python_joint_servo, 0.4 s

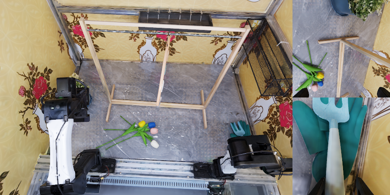R joints -87 79 28 -24 -38 -105, 112 -523 36, 62 -18 -76, 24 -88 40, 43. L joints 8 57 82 -82 5 -88, 201 319 303, 54 -1 -84, 84 8 54, 92. Camera -175 40 981, 53 2 -85, 5 -100 1
right.servo_j([-1.521, 1.383, 0.497, -0.421, -0.665, -1.824])
right.gripper.move(0.043)
left.servo_j([0.137, 0.987, 1.423, -1.437, 0.079, -1.537])
left.gripper.move(0.092)

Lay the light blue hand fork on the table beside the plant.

right.servo_j([-1.518, 1.408, 0.472, -0.408, -0.688, -1.836])
right.gripper.move(0.000)
left.servo_j([0.137, 0.987, 1.423, -1.435, 0.079, -1.537])
